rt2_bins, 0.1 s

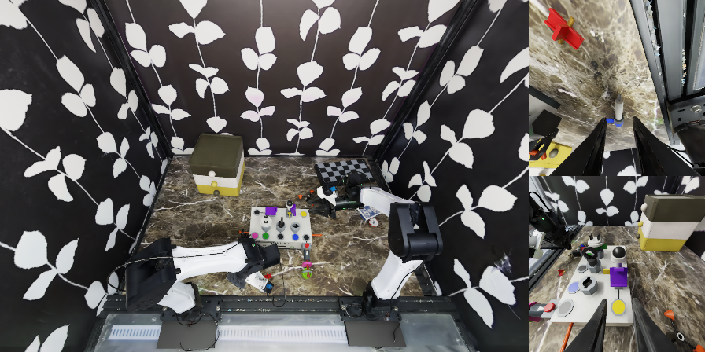R 332 -127 143, 3 94 -33, 100 -3 0, 33. L 104 149 61, 12 23 -96, -88 48 0, 37. Camera -118 68 886, 63 -1 -77, 0 -100 1

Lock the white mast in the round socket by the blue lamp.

0 128 128 128 128 128 128 160 130 126 122 124 126 128 154
